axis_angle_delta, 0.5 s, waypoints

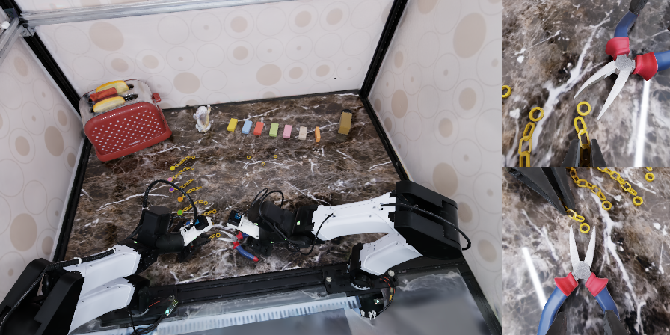R 133 -5 49, 25 56 -79, 92 -40 1, 31. L 158 124 13, 25 -72 -64, -95 -31 -1, 9. Camera -178 -2 859, 57 -4 -82, -11 -99 -2

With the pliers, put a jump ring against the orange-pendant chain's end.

right position: 2.5 -1.4 -0.2; rotation: -0.26 -0.13 0.96 7.1; gripper: 4.2
left position: 0.0 0.0 0.0; rotation: 0.75 -0.42 -0.51 0.1; gripper: 0.8
